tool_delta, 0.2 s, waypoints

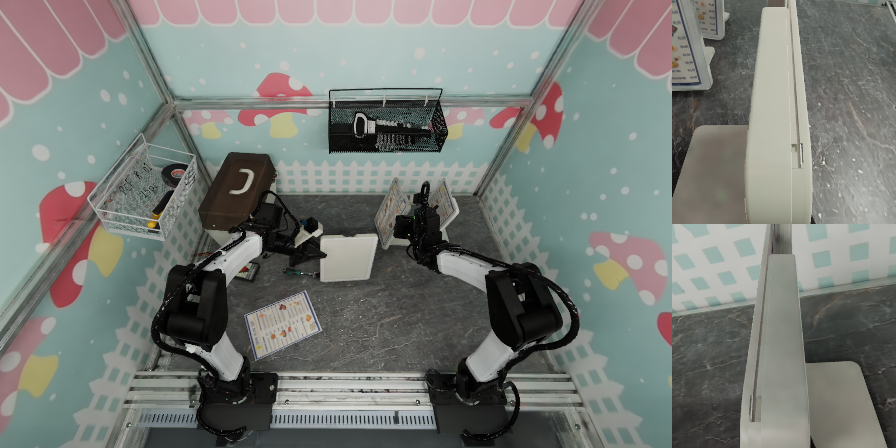R 220 717 594, -19 45 87, 96 26 8, 12. L -40 699 448, 90 44 4, 9 -11 -99, 12. Camera 881, 0 78 62, 100 0 0

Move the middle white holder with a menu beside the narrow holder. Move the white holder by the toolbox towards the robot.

R525510497491515503488 L507522499488508494488
